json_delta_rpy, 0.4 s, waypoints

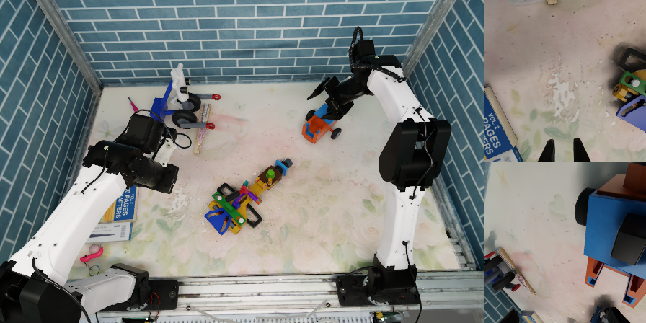R 507 -203 132, 25 51 -82, -59 -59 -55, 69. L 251 223 162, 32 -11 -94, -32 -95 1, 16. Camera -100 31 833, 51 0 -86, -2 -100 -1

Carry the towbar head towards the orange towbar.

{"right": {"position": {"x": -120.0, "y": 104.7, "z": 4.9}, "rotation": {"roll": -20.9, "pitch": 12.1, "yaw": -7.8}}, "left": {"position": {"x": 0.0, "y": 0.0, "z": 0.1}, "rotation": {"roll": 0.0, "pitch": -0.1, "yaw": 0.0}}}
